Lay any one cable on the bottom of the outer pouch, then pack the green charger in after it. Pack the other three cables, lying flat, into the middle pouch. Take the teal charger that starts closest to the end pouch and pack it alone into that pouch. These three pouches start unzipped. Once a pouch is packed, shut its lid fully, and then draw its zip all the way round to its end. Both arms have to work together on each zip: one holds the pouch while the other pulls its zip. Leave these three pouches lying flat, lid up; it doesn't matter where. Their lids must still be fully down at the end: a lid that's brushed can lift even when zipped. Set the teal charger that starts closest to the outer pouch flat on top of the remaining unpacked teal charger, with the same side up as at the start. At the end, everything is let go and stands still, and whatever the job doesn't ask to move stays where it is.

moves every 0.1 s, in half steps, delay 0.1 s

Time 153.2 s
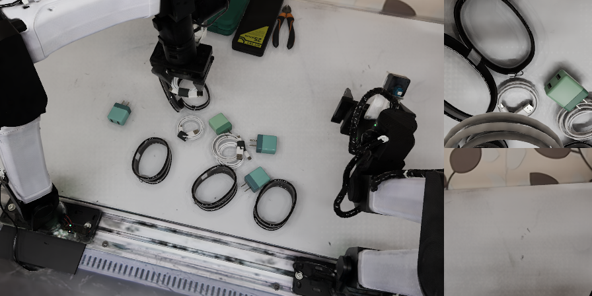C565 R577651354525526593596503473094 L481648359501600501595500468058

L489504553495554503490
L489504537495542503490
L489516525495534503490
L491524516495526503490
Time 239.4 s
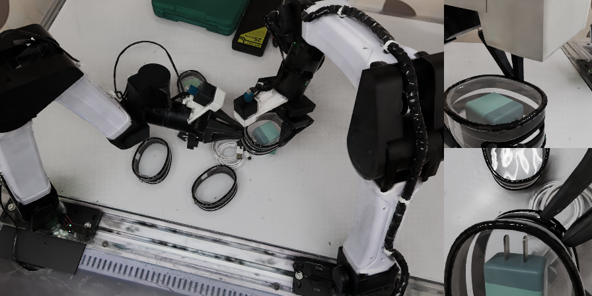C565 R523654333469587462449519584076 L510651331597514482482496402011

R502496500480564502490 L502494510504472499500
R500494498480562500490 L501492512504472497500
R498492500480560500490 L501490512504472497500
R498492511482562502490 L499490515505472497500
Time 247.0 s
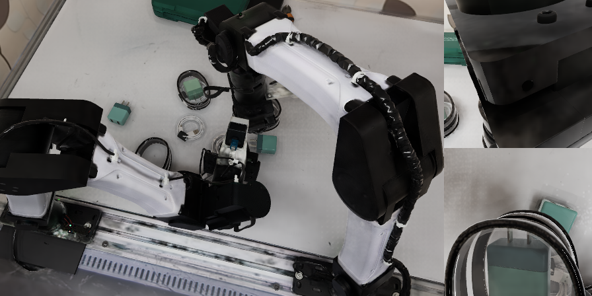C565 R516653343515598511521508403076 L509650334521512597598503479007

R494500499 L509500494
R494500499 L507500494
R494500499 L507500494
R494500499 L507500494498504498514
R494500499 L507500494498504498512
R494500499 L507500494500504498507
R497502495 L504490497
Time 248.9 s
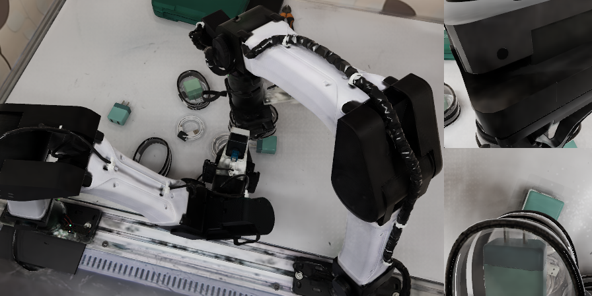C565 R514654339513599506523503403076 L508652329521514597597505478019

R505492532514504499490 L495482477501502494500
R505492534516504499490 L495480478501502494500
R507492535516504499490 L496480480501502494500
R507492535516504499490 L498482480501502494500
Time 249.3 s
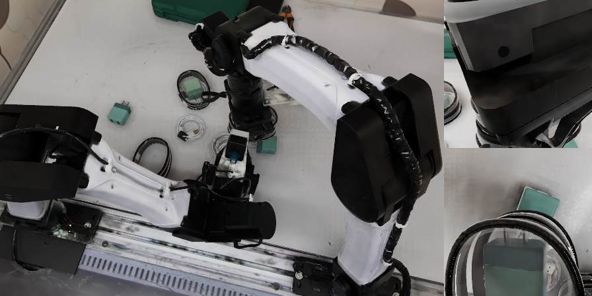C565 R514654338513599505523501403076 L508652328521514597597505478019

R505492534514504499490 L498482480503504493500
R507492531514504499490 L498482480503504493500
R504492530514504499490 L498482480503504493500
R504492530512504499490 L498482480503504493500
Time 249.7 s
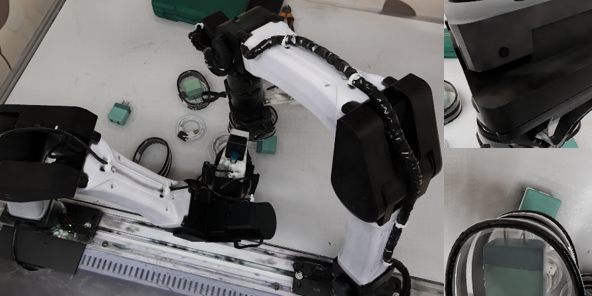C565 R514654339513599505523502403076 L508652328521514597597505478019

R504492530512504499490 L498480480503502493500
R504492530512504499490 L498482480503502493500
R502492530512504499490 L498482480503502493500
R504492530512504499490 L498480480503504493500
R518494508503500493490 L486480493505498495500
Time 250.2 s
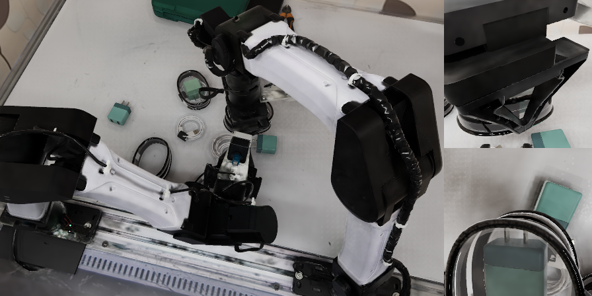C565 R509652346505598517520516403076 L512651324528517595596501472019

R537506474486498482490 L470484514508490500500
R543510462481496479490 L468490521509488504500
R543510460482498481490 L469498519510488508500
R539510461482498483490 L476500513510492508500
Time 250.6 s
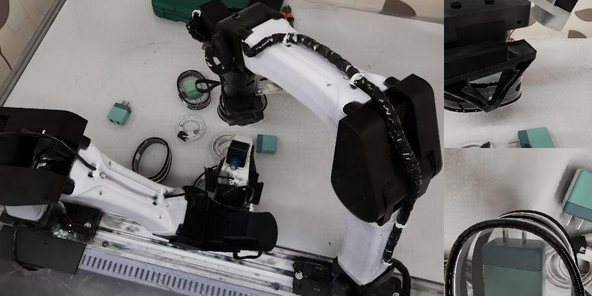C565 R509652347506598519520517403076 L510650324527516595596499473019

R533510464483498485490 L485498507507494505500
R526508468485496487490 L493498504
R519508472488498490490 L502496500
R512506481491498494490 L504498499
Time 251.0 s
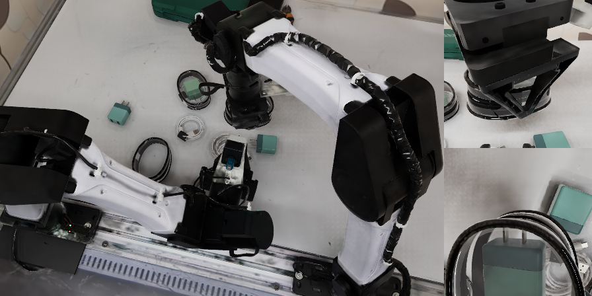C565 R513652344511598514521511403076 L508650325524513596597502476019

R506504489495500497490 L504498499
R501500496 L506498499
L506498499
L506500499
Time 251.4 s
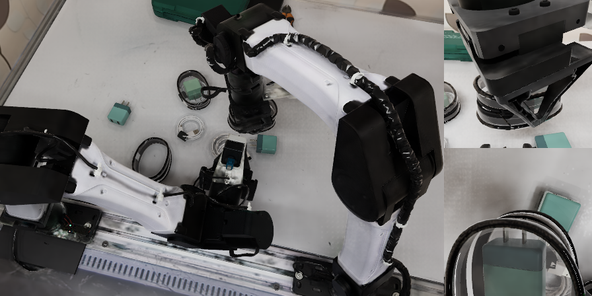C565 R514653343513599511522508403076 L508649325524513596597502476019

hold
hold
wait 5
L489502488
L478500474
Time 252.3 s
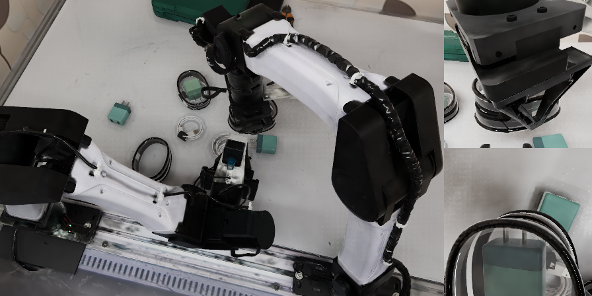C565 R514653343513599511522508403076 L508649325523513596597502476019

L466502495490500500500
L457502519482500500500
R508506519504500499490 L448504546467498501500
R520514537508500498490 L447508560455496499500
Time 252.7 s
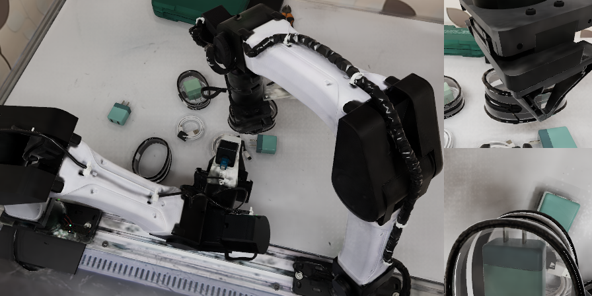C565 R514653343513598512522509403076 L503649327522519596597500477019

R535524558511500496490 L458514554451498500500
R546534574515500493490 L462526543449502502500
R544536573515498493490 L467534529454504506500
R542544575514496491490 L467534525457506507500
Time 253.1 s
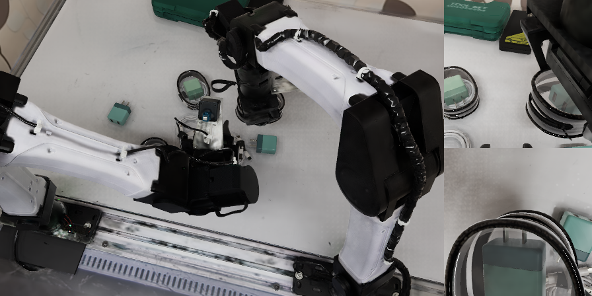C565 R520655351514597518519515403076 L498648337519539590598492483019

R541546579514494491490 L468530525456506505500
R539544580514494491490 L468526523458506505500
R539550578514496491490 L465524528454506504500
R538556574514496491490 L464526532448506505500
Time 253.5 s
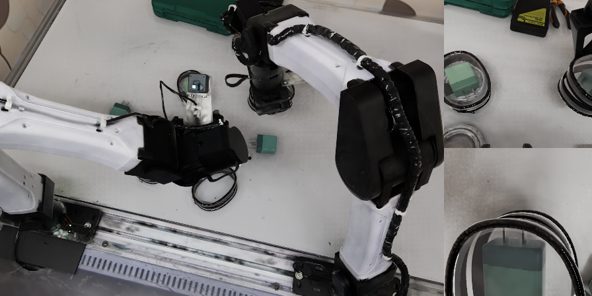C565 R527661361517596524519521404076 L493650344517555582598489487019

R526560558513494493490 L463524538444506504500
R518560545509494494490 L469518537441508502500
R509550531507494496490 L474512532440510498540
R501542526505496497490 L475512528438512499540
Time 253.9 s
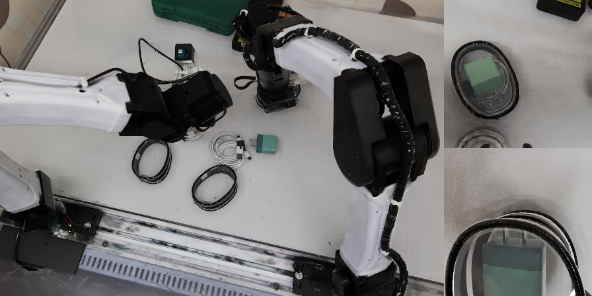C565 R530668366519594528521524405076 L485653355513575565599487495037

R502530520505496497490 L476514521440512498540
R504520518 L481518514447512499536
R505516513 L484528503451514502527
R504514511 L491528488464514503509
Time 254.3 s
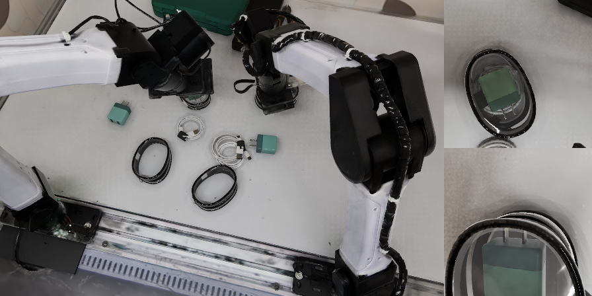C565 R530670368519594530521525406076 L481651362515586549599483500088

R504514509 L495522487468512503500
R504514509 L496516491473510499500
R504514507 L496512501475508499500
R503510505 L494512501477506499500
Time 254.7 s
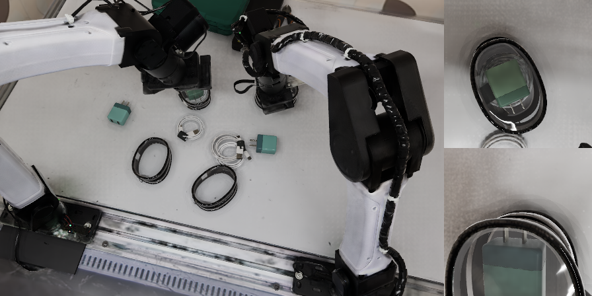C565 R530672368520593530522525406076 L479653364515592535599484500092

R501502504 L496512499480506500500
L498512498480508500500
L496510501480506500500
L499510496484506499500
